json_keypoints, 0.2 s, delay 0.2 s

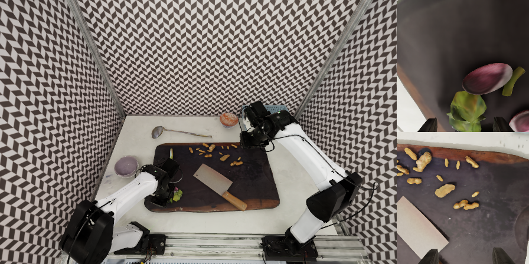R 348 -137 239, 33 10 -94, 16 -99 -5, 51. L 166 217 59, 0 -1 -100, 95 -31 1, 51. Camera -101 74 865, 63 0 -77, 1 -100 1
{"right": {"points": [308.4, -148.4, 351.7, 342.2, -102.2, 240.5, 353.2, -171.8, 237.2]}, "left": {"points": [166.0, 217.9, 179.1, 200.0, 205.8, 59.4, 132.8, 227.5, 58.9]}}

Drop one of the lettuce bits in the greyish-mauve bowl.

{"right": {"points": [308.4, -148.5, 351.7, 342.2, -102.7, 240.4, 353.1, -171.3, 237.3]}, "left": {"points": [168.4, 218.1, 165.6, 201.6, 207.0, 45.6, 135.1, 227.8, 45.5]}}
